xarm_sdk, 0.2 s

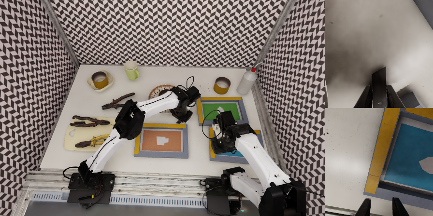R 154 -265 80, 15 4 -99, 21 -98 -1, 26. L 341 -102 19, 14 -10 -98, -61 -79 0, 17. Camera -191 -28 926, 55 3 -84, 4 -100 -1
right.set_servo_cartesian([153.9, -264.7, 80.4, -179.7, -9.0, 12.1])
right.set_gripper_position(251)
left.set_servo_cartesian([341.5, -102.3, 18.5, -179.8, -10.1, -37.6])
left.set_gripper_position(163)

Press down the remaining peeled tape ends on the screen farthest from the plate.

right.set_servo_cartesian([153.8, -264.5, 80.4, -179.6, -9.0, 12.1])
right.set_gripper_position(253)
left.set_servo_cartesian([346.2, -107.8, 11.3, -180.3, -11.9, -37.5])
left.set_gripper_position(127)
